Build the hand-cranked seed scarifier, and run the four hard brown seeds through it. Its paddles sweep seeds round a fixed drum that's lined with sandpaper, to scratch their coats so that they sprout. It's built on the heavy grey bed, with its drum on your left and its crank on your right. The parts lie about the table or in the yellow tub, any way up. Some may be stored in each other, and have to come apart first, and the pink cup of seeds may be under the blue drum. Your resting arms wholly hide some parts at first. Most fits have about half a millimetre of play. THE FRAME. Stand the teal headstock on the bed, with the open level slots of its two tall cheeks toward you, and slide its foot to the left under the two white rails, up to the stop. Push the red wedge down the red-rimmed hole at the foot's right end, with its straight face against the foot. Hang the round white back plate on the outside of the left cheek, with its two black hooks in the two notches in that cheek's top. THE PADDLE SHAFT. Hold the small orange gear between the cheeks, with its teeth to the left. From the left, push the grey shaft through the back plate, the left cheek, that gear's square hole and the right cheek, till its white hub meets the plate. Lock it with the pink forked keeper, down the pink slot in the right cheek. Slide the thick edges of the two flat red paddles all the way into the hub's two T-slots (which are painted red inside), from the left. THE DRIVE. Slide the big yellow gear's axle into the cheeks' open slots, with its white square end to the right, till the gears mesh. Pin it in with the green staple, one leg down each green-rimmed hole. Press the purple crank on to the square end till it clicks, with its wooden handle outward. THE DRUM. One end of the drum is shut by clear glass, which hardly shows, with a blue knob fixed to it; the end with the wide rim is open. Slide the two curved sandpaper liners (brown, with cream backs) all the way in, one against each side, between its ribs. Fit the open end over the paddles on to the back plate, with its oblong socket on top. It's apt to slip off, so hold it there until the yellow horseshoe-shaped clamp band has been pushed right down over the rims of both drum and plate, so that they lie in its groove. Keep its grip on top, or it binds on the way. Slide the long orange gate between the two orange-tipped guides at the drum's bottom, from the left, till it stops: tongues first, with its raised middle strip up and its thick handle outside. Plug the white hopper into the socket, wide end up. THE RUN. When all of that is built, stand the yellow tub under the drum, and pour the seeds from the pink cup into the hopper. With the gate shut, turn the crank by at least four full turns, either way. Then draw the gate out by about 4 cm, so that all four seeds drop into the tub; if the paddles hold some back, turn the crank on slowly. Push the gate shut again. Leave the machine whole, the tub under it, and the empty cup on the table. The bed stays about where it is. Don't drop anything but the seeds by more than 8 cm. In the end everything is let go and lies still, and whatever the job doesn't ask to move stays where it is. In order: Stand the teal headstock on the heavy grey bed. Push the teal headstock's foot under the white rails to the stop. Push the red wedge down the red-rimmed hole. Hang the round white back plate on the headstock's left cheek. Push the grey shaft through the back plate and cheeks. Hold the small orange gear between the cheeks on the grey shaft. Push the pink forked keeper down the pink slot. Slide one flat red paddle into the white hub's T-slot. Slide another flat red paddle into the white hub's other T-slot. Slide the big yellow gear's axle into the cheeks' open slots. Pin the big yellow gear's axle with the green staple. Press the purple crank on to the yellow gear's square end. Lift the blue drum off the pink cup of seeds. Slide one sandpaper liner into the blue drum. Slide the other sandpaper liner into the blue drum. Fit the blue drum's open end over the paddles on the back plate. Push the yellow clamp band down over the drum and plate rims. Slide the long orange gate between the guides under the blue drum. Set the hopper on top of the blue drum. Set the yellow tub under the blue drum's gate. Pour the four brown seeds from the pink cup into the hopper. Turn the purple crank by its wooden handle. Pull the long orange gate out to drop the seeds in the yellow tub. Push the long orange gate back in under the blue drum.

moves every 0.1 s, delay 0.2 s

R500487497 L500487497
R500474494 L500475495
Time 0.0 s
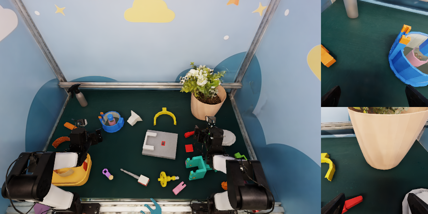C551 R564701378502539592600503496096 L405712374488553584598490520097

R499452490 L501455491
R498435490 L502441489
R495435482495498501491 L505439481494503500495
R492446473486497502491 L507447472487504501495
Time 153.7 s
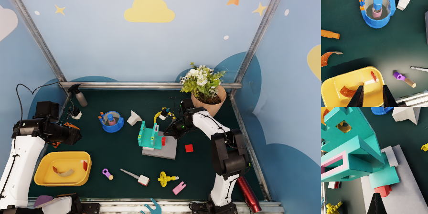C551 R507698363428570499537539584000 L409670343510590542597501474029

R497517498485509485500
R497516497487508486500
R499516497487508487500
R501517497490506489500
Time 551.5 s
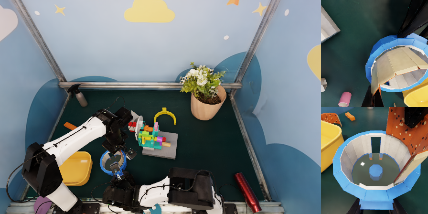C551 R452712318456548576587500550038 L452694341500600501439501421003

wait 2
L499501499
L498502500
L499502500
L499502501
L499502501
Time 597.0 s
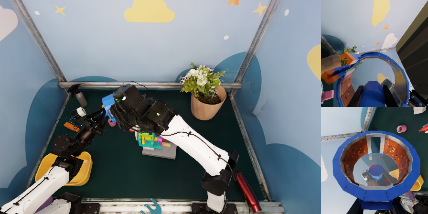C551 R458631348436557552538582457038 L447640357556472578490404474030

L500500500499500500471
hold
hold
hold
hold
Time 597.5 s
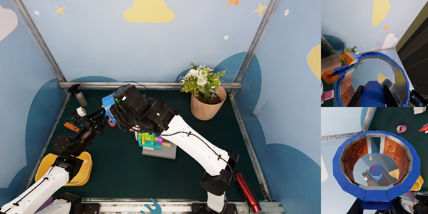C551 R458631348436557552538582456038 L447640357556473578490404474030

hold
hold
R501499500501501500522
R501499500501501500522
R501499500501501500520
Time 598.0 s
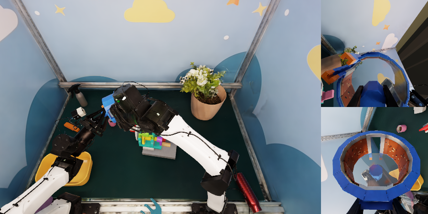C551 R458631348436557551538582456038 L447640357556473578490404474030

R502504498 L500494499503501499490
R502503497 L500492498504500499490
R503503498 L500492498504500499490
R507499493499499499500 L500492498504500499490
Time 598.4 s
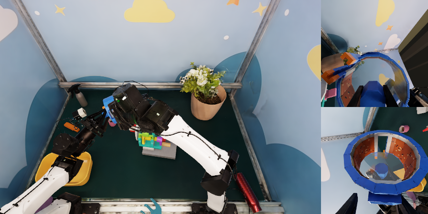C551 R457630349436555553536583457058 L447643358556476579490403478030

R512495489 L500492498504500499490
R517489484 L500492498504500499490
R522486481498499498500 L500491497504500499490
R523487480497499498500 L500494498
R522489480497499497500 L500496499
R516497484497499496500 L500497499
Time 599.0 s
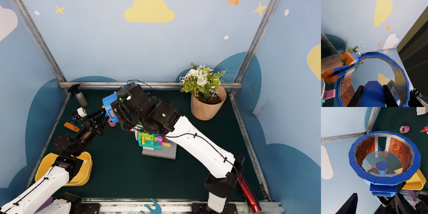C551 R461626347435553554535584458058 L447642358556474579490403476030

R510504488496499496500 L500497499
R505509490496499495500
R503510491496499496500
R503509491496499496500
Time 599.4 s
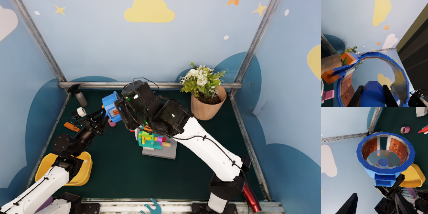C551 R465621345435552554534585459058 L447641358556473579489404475030

R502508492496498496500
R502507493496499497500
R501505495497499498500
R499506497
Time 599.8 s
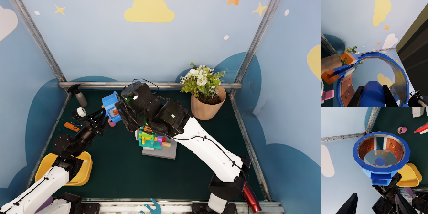C551 R466622343436555554536583458058 L447641358556473578489404475030

R498505499
R497503500
R497502500
R497502501
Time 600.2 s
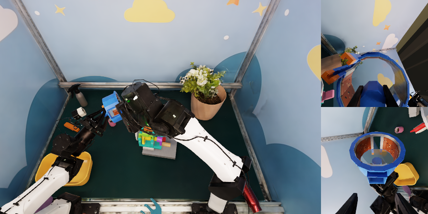C551 R466623342436557552537582457058 L447641358556473578489404475030

R497502502
R498502502
R498502502
R499501502
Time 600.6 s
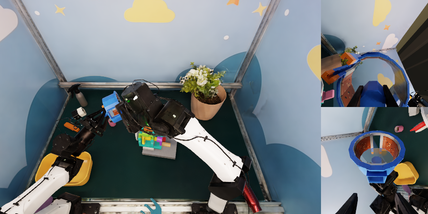C551 R466623342436557552537582456058 L447641358556473578489404475030

R499500502
hold
hold
hold
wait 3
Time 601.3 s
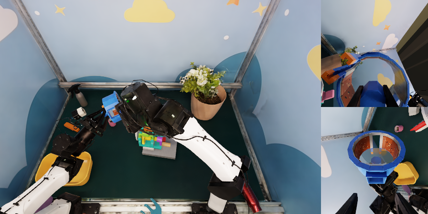C551 R466624342436557551538582456058 L447641358556473578489404475030

hold
L494506504496503501490
L488513507491505501490
R510507504503500496495 L481520511486508501490
R520514509505500492495 L480526513481511501490
